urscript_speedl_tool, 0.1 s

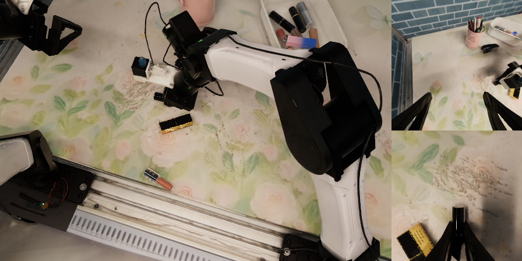R -62 680 383, -44 90 9, 22 1 98, 20. L -273 507 464, 48 63 61, 80 -1 -61, 92. Camera 694, 0 91 40, 100 0 0

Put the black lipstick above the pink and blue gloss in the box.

speedl(in_tool([0.027, 0.035, -0.172, -0.01, -0.03, 0.09]), a=5) # right
rq_move(255) # right
speedl(in_tool([0.000, 0.000, 0.000, 0.00, 0.00, 0.00]), a=5) # left
rq_move(3) # left
